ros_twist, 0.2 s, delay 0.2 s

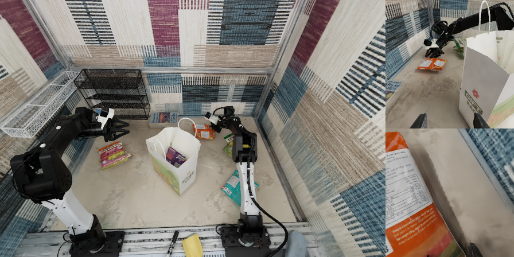R 644 -235 20, 54 51 -67, 82 -49 29, 33. L 395 213 272, 24 -95 -20, -97 -24 1, 44. Camera -109 -69 807, 68 -3 -73, -4 -100 1

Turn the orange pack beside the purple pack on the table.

right_twist: {linear: {x: -0.026, y: -0.023, z: 0.067}, angular: {x: 0.00, y: 0.00, z: 0.00}}
right_gripper: {position: 0.034}
left_twist: {linear: {x: 0.000, y: 0.000, z: 0.000}, angular: {x: 0.00, y: 0.00, z: 0.00}}
left_gripper: {position: 0.045}
